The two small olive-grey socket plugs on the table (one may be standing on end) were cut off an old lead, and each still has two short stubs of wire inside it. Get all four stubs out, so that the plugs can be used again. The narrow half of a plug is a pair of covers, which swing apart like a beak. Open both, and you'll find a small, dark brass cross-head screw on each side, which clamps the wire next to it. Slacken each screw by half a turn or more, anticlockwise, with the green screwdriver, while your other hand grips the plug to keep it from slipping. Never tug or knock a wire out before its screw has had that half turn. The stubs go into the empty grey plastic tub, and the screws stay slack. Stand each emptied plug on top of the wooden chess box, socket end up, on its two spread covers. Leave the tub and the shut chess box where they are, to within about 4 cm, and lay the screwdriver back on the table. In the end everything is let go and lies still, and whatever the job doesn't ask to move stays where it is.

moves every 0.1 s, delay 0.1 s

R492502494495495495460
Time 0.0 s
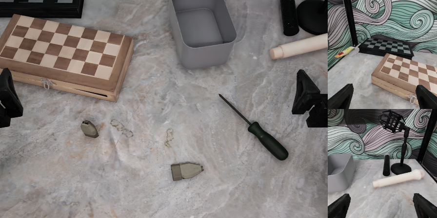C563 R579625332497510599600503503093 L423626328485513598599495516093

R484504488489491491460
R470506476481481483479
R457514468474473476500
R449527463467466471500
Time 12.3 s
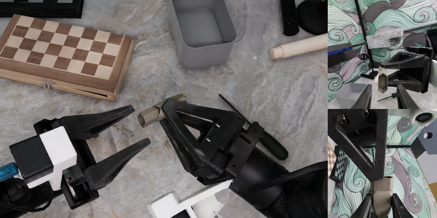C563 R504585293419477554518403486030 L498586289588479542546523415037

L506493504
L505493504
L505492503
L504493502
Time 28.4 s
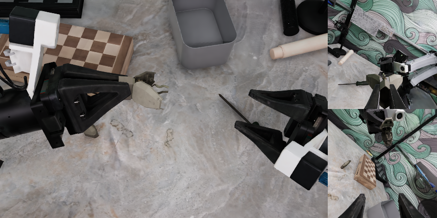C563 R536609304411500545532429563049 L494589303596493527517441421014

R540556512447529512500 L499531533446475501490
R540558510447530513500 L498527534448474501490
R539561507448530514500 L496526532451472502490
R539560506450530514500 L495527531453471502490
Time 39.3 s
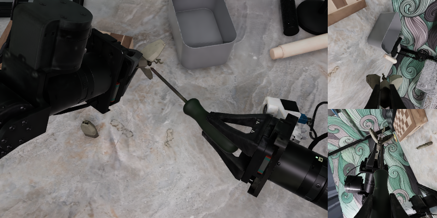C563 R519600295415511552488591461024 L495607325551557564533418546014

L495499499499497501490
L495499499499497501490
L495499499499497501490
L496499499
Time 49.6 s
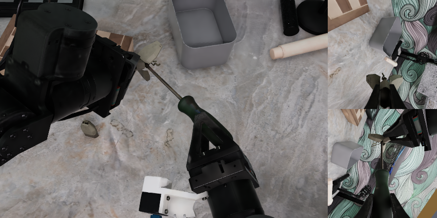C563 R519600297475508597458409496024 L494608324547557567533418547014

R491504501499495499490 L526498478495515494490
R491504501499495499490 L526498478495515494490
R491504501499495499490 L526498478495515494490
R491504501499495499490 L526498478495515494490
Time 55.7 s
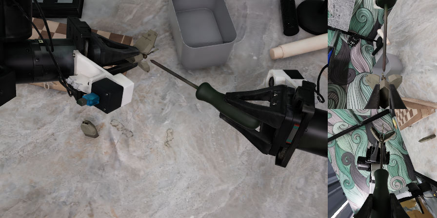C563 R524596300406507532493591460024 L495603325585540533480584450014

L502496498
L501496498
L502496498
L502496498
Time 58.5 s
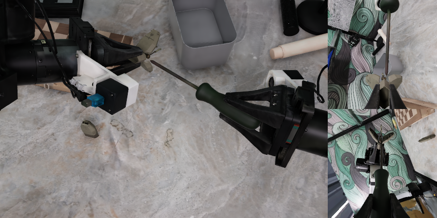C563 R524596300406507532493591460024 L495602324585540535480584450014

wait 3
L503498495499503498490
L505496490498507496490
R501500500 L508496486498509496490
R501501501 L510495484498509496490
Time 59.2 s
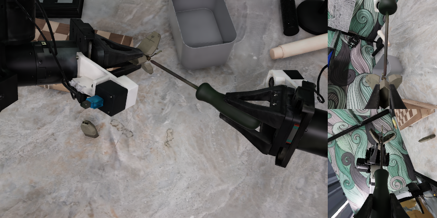C563 R524596300406507532493591460024 L496602323586540533480584450014

L511496483498509496490
L512495483498510496490
R501501502 L514495481498511496490
R501501502500501499490 L515494479498512496490
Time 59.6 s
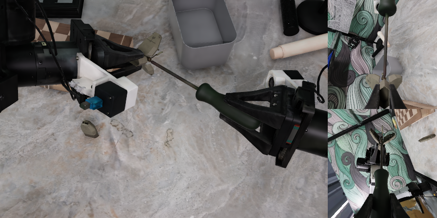C563 R524596300406507532493591460024 L496602323586540533480584450014

R501501502 L517494477498513495490
R501502503 L519494474498514495490
R501502503 L519494474498514495490
R500502502 L519494475498513495490
R500502503 L518494475497513495490
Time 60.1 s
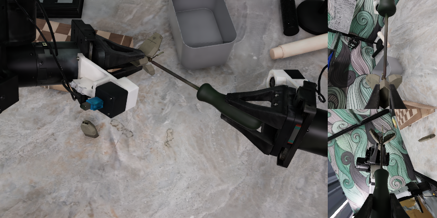C563 R524596300405507532494591460024 L496602323586539532480584450014

R500502503 L518494475497513495490
R500501503 L518494475497513495490
R500501503 L518493475497513495490
R500501503 L518494475497513495490
R500502503 L518493475497513495490
R500501503 L518494475497513495490
R499502504500502499490 L518494475497513495490
R498502505 L517494475497513495490
R498503506 L518494475497513495490
R497503507500503499490 L518494475497513495490
R497503507502502497490 L518493475497513495490
R498503507504502495490 L518493475497514495490
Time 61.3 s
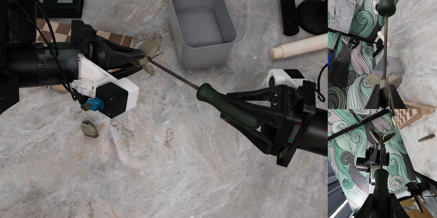C563 R524597300405508531494592461024 L496603323586539533480585450014

R498502507509501491490 L518492474497514495490
R498502507512500488490 L518493473497514495490
R498502507518498483490 L519493473497514495490
R498502506522497480490 L519493472496515495490
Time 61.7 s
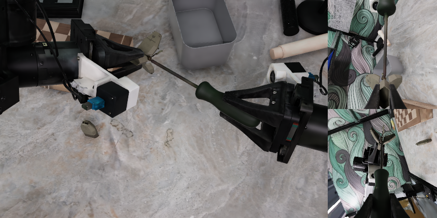C563 R524596301406513530503595469024 L496602324585539535481585451014

R499502505526495477490 L519494471496515495490
R499503505528494475490 L519494471495515495490
R498502505530494474490 L519495471495515495490
R498503505532494473490 L518495470495515495490
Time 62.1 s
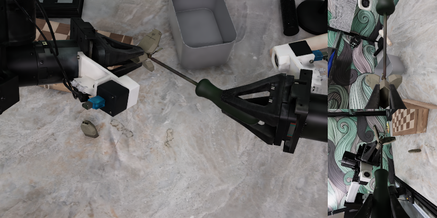C563 R524596301408526528525596491024 L496602324585539535481586452014

R498502505533493473490 L519495470495516495490
R498502505534492473490 L519495470494516495490
R498501506534492473490 L519495470494516495490
R498501506534492473490 L519495470494516495490
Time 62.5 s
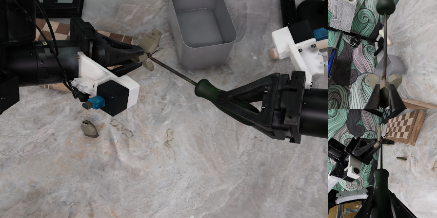C563 R523596300414541531548586520024 L496602324585539535481586452014

R498500506533491473490 L518495470494516495490
R497499506533491474490 L519495470495516495490
R497498506532491474490 L519495470495516495490
R496497506532491475490 L519495470495516495490
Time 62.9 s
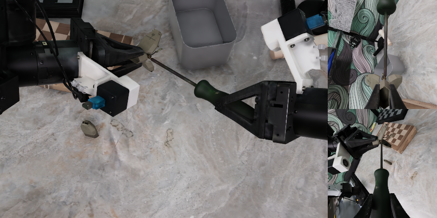C563 R523597300424553537564561546024 L496602324585539535481585451014

R496496506532490475490 L519494471495516495490
R495495506532490475490 L519493471496516495490
R495494506532490476490 L519492471496516494490
R494493506532490477490 L520491472497516494490
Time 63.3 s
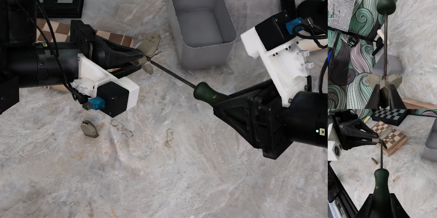C563 R523598300435561546571527565024 L496603324585541534480584450014

R494493505532490477490 L520490472497516494490
R493493505532489477490 L520490472497516494490
R492493505532489477490 L520490472497516494490
R491493504531489478490 L520490473497515494490
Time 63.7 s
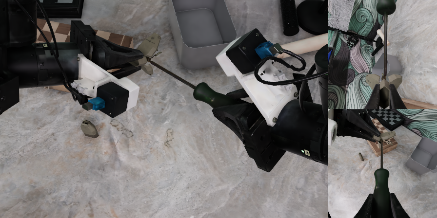C563 R524598300446562558566488574024 L496603323585541534480584450014

R490494503531489479490 L520490473497515494490
R489495503531488479490 L519490473497515494490
R488495504530488479490 L519490474497515494490
R487495503530488480490 L518490474498515493490
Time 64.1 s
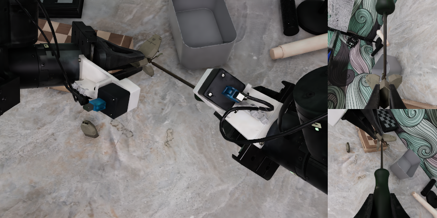C563 R525598300456557569550452572024 L496603323585541534480584450014

R487496503530488480490 L518489474498515493490
R486497502530488480490 L518489474498515493490
R486496503529488480490 L519487475498515493490
R485496502529487480490 L519487475498515493490
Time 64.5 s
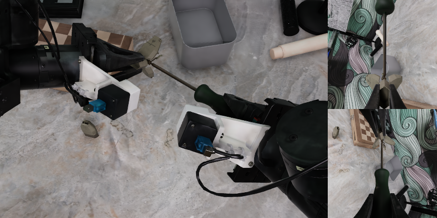C563 R525598300462547580527423558024 L496604323585541533479584449014

R485497502529487480490 L519487475498515493490
R485498501528487480490 L519487475498515493490
R485498500528487479490 L520487474498515493490
R485499500528487479490 L520487474498516493490
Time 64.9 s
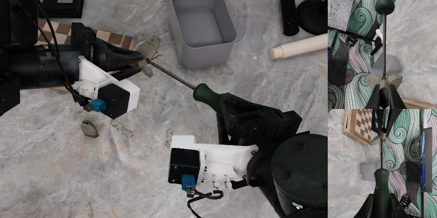C563 R524598301464533587501407536024 L495604323584542534479584449014

R486500499528487479490 L520486473498516493490
R486500498527486478490 L521486472498517492490
R487500497526487479490 L522486471498517492490
R488501497524487480490 L522485471498518492490
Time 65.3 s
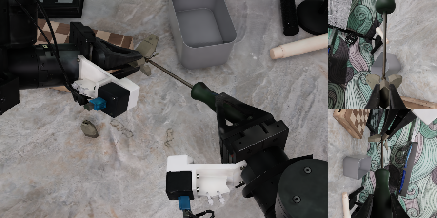C563 R524598302462518591476403510024 L495604324583542536480584449014

R488501496520489483490 L523486470498518492490
R488502496516489486490 L523486470498518492490
R489501496510491492490 L523486470498518492490
R489502496506492497490 L523486469497518492490
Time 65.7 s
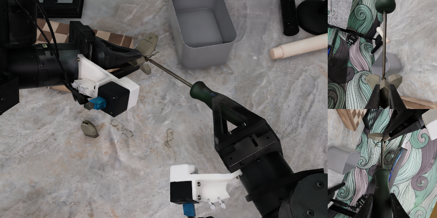C563 R524597302460509591460409491024 L495604324583542536480584450014

R488503495502492500490 L522487469497518492490
R489505496501492501490 L522488469497518492490
R489505496500492502490 L522488469496518493490
R488507495499492502490 L522488468496518493490
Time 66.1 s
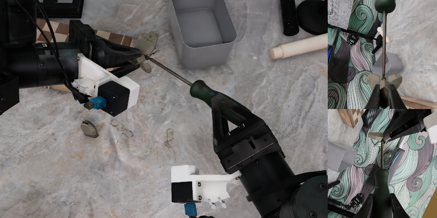C563 R523597302460507591457410488024 L495604325584541537480585450014

R488507495499492503490 L522489468496518493490
R488507495499492503490 L522489468496518493490
R489507495499492503490 L519490472496516494490
R489507494499492503490 L516491476497515494490
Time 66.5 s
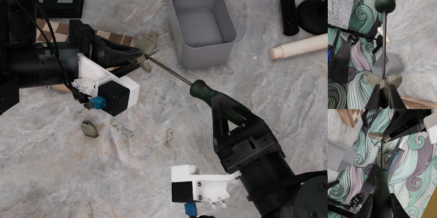C563 R523597302460507591457410488024 L495604325584541537480585450014

R494505490499492503490 L510493483497511495490
R499503486498492503490 L504495491498508497490
R506502480493494507490 L500496496498505498490
R512501477488497511490 L495499504499501500490
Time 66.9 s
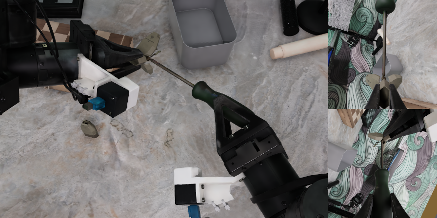C563 R525595300457507590460409487024 L496603323586540533480585451014

R518505478478502519490 L494500507
R524511482469507524490 L494500507
R530528495462510528490 L496499506
R535547504459511530490 L497499505
